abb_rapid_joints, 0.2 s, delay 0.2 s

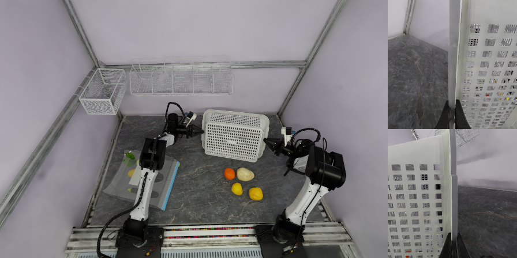R joints -27 117 48 68 -81 22, 417 -328 147, 59 81 -1, 75 -54 -39, 7. L joints -13 153 110 37 83 -20, 516 13 110, -12 -99 -2, -90 10 43, 7. Camera -116 78 886, 64 -2 -77, -2 -100 0
T_ROB_R: MoveAbsJ [-26.8,116.5,47.7,68.1,-80.6,22.0], vmax, fine, tool0;
T_ROB_R: g_MoveTo 7.0;
T_ROB_L: MoveAbsJ [-13.3,153.0,110.4,37.0,83.5,-19.6], vmax, fine, tool0;
T_ROB_L: g_MoveTo 6.8;

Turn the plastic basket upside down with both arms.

T_ROB_R: MoveAbsJ [-26.9,124.1,48.7,76.6,-80.8,46.6], vmax, fine, tool0;
T_ROB_R: g_MoveTo 0.0;
T_ROB_L: MoveAbsJ [-13.4,154.4,111.9,40.9,83.9,-42.2], vmax, fine, tool0;
T_ROB_L: g_MoveTo 0.6;
